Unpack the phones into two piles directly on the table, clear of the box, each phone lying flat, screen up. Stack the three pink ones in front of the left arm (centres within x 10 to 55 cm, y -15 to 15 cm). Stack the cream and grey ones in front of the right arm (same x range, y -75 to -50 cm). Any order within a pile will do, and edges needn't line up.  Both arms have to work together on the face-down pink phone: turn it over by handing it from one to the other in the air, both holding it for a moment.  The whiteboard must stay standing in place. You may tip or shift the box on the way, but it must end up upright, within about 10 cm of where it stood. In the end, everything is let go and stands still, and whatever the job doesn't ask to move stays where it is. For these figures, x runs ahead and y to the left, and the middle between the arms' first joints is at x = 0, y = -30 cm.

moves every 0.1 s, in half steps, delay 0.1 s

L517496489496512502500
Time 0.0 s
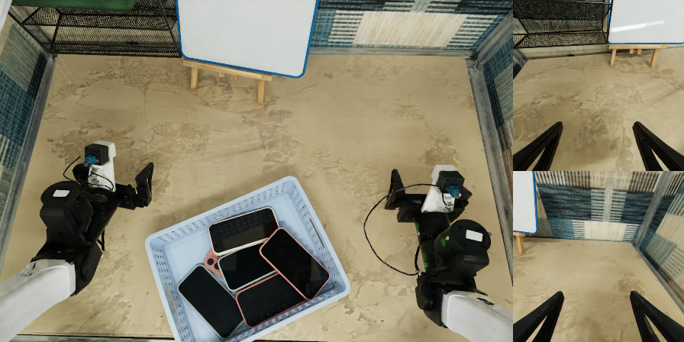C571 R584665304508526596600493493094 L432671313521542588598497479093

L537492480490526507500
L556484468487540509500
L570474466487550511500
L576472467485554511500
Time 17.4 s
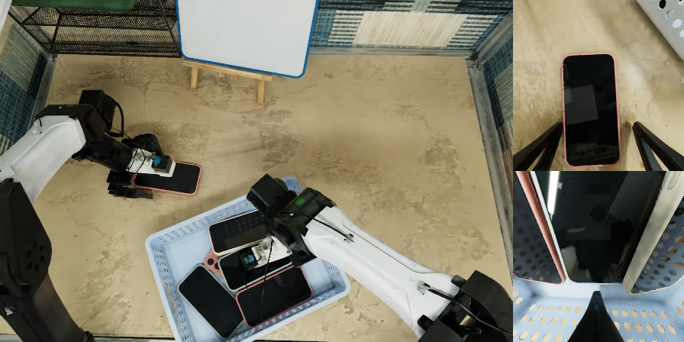C571 R520689271509600501458503591000 L443689307545589488480497402093

R489520515508504503500 L479396449510462497500
R491514513506504504500 L481418453510464497500
R493510508506504504500 L482424463512460495500
R493504508504504504500 L482426467516456495500
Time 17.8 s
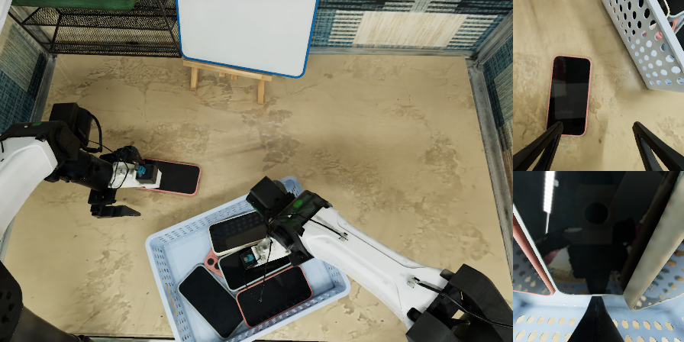C571 R520692272509600503458501591000 L439680296546589492496494400093

R492502506 L484430473518460495500
R492502506 L484424471518460495500
R492502506 L484424471520458495500
R494502506 L486432473518462495500
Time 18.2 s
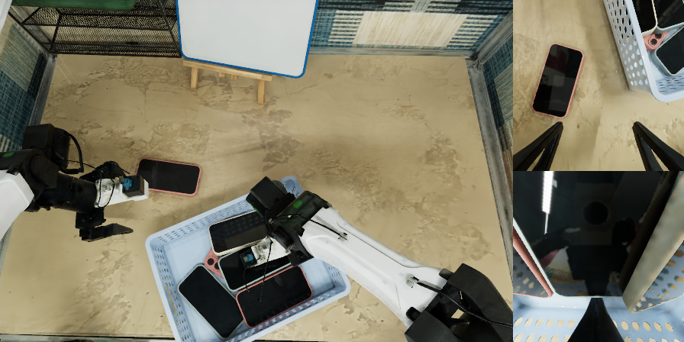C571 R519693272509600503459500591000 L435675286545589501515493401093

R482500497500502506500 L486430467518460493500
R469500490499500510500 L484428463516458493500
R467500486497500510500 L486436465514462493500
R459498481495500510500 L485434457514462493500
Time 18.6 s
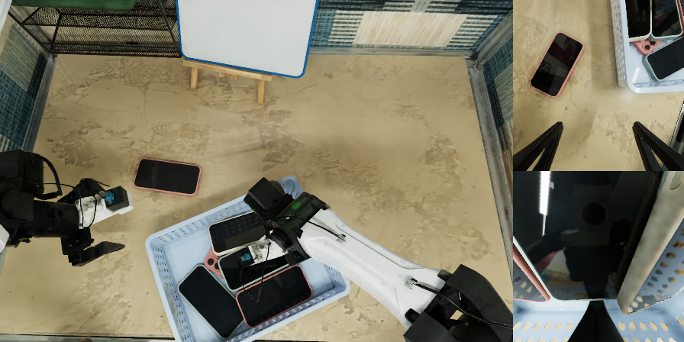C571 R517693272507600505460498592000 L431670277544589511535494406093

R453496479493500510500 L487436449512460493500
R451496479493500510500 L489440451512464493500
R442494476493500510500 L498448472512476495500
R438492472495500508500 L506460496512488495500
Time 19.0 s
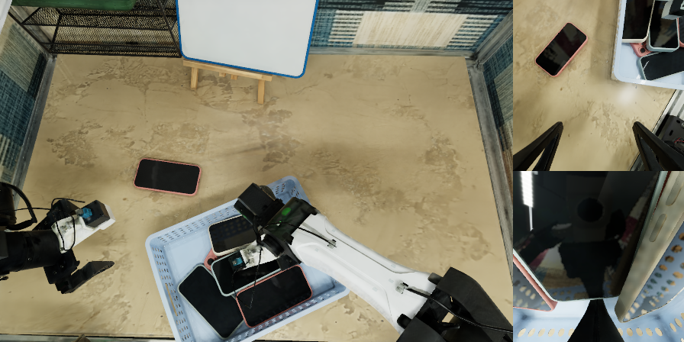C571 R513693270505600505460498591000 L427664268542589520552495415093

R434490468495500508500 L506470508510494495500
R432488468494500506500 L507472512512496495500
R446488473494502504500 L505472512514498497500
R457488479494504504500 L505470514516498497500
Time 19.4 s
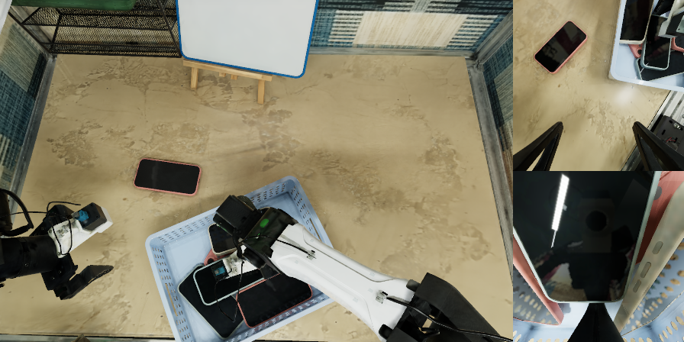C571 R504692266503600505458497591000 L427664267542589520554493416093

R477464485494504504500 L503472514514498499500
R492440493494504502500 L503476512512500499500
R469430480493500510530 L499484512508500500500
R448426469491500517530 L499488510506500502500
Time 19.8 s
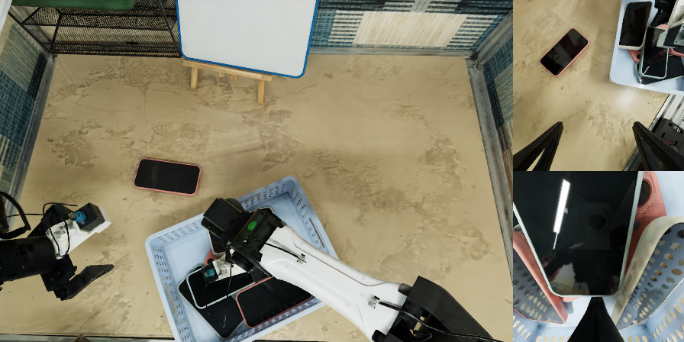C571 R500689265503600504460498592005 L428662267543587523555495417093

R439432458489500519520 L497492508
R427436452488500525536 L498496504
R427444454488500525535
R433452458487502523518
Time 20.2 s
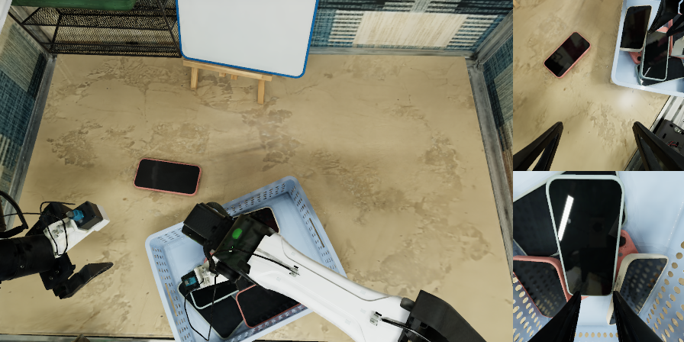C571 R492683261497600501459498591046 L428660268543587525555496417093

R442458464489502521500
R450474471489502517524
R458488477491502513524
R463494482493502512513
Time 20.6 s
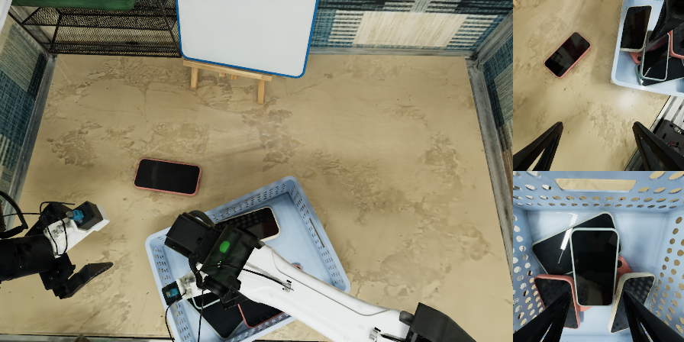C571 R483679255488599497459498591075 L428660268543587525555496417093

R465498486495500512500
R467496488495500512500
R469496490495500512500
R471500490495500510500
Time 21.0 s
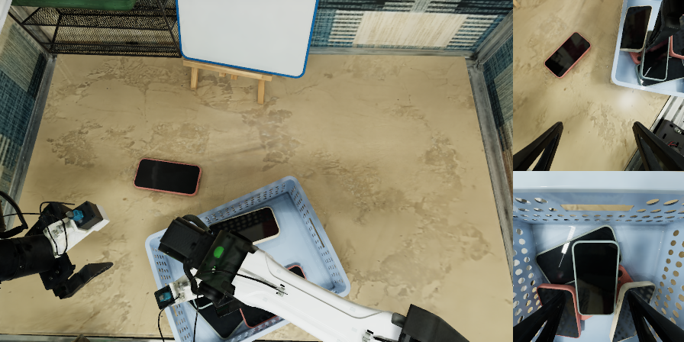C571 R479679253485599495459498591088 L428660268543587525555496417093

R471500488495500510500
R475498490495500508500
R479496491497500508500
R484494495496500506500
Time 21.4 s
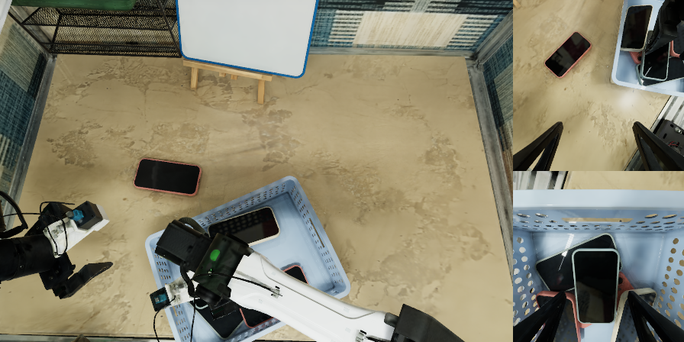C571 R477681252482598494460499592088 L428660268543587525555497417093

R486492497496498506500
R490492497496498506500
R490492497496498506500
R490490499
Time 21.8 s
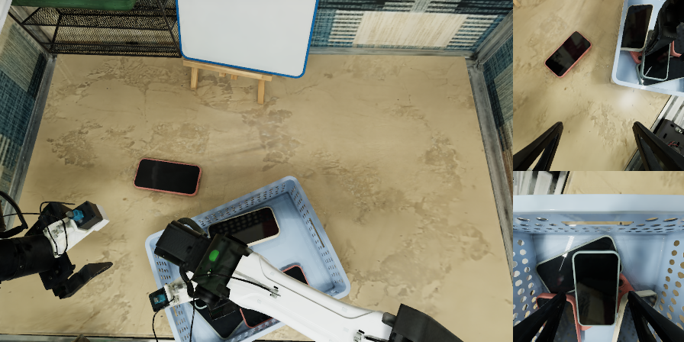C571 R476681251482598493460499592088 L428660268543587525555497417093

R492492500
R494492502
R496494502
R498496502
